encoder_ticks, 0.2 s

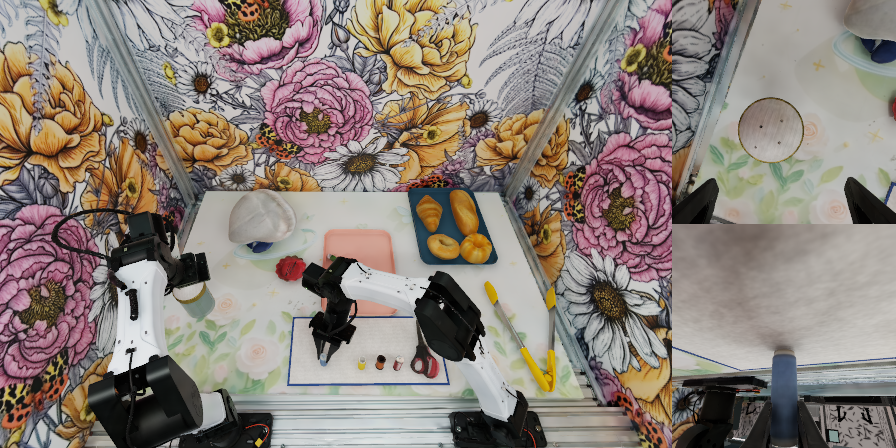R joints 55 130 103 -70 -37 76, 151 86 55, -54 26 -80, -40 -91 -3, 18. L joints 23 78 73 -61 1 2, 285 420 194, 38 13 -92, 34 -94 0, 92. Camera -131 53 886, 65 0 -76, 0 -100 -1
2671,3526,3219,1252,1632,2909,18,2305,2932,2877,1351,2056,2073,92

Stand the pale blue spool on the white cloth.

2672,3531,3219,1237,1625,2910,15,2305,2932,2877,1351,2056,2073,93
